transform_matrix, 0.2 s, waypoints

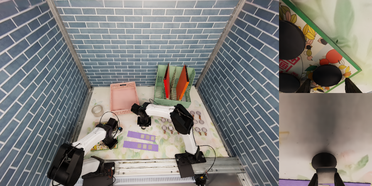R 258 -22 36, -2 -2 -100, -17 -99 3, 24. L 149 234 28, -1 0 -100, -71 -71 1, 49. Camera -139 68 891, 66 -8 -75, -11 -99 1
right matrix: 0.985 -0.169 -0.018 0.258 -0.169 -0.985 -0.023 -0.022 -0.014 0.026 -1.000 0.036; gripper: 0.024
left matrix: 0.707 -0.707 -0.014 0.149 -0.707 -0.708 0.005 0.234 -0.014 0.007 -1.000 0.028; gripper: 0.049

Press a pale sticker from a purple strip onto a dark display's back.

right matrix: 0.985 -0.171 -0.007 0.262 -0.172 -0.985 -0.009 -0.020 -0.005 0.010 -1.000 0.022; gripper: 0.018
left matrix: 0.709 -0.705 -0.012 0.149 -0.705 -0.709 -0.001 0.234 -0.008 0.009 -1.000 0.022; gripper: 0.050
